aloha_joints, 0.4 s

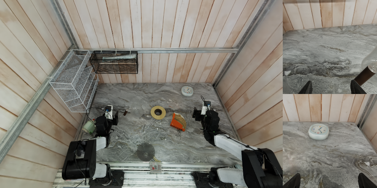R joints 6 79 28 31 16 0, 394 -306 150, 92 -16 -35, -14 -99 9, 81. L joints 5 85 20 48 11 5, 384 305 122, 95 -11 -30, -12 -99 -2, 54. Camera -65 73 892, 62 4 -78, 2 -100 -3
[0.092, 1.486, 0.347, 0.838, 0.196, 0.082, 0.58, 0.098, 1.387, 0.491, 0.532, 0.274, 0.000, 0.87]

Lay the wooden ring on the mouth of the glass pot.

[0.154, 1.463, 0.510, 0.456, 0.480, 0.372, 0.58, 0.260, 1.502, 0.917, -0.087, 0.199, -0.060, 0.72]
